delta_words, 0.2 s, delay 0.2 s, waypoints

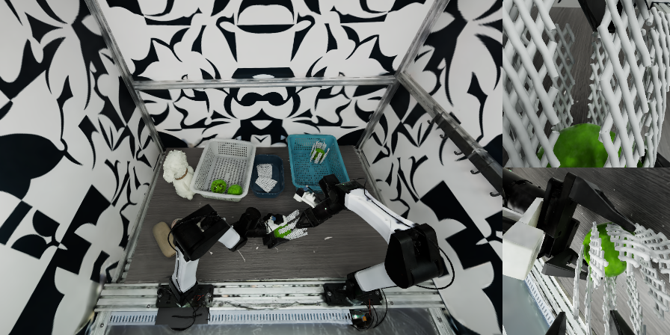R 188 773 344, -66 74 -15, 60 64 49, 35. L 133 859 353, 93 35 13, 14 -1 -99, 76. Camera 907, 0 78 63, 100 0 0

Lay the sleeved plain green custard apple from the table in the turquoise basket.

R left 18 down 4 tipaway 1 ccw 1 tipleft 2 open 1 L right 1 down 1 away 1 tipright 1 close 2
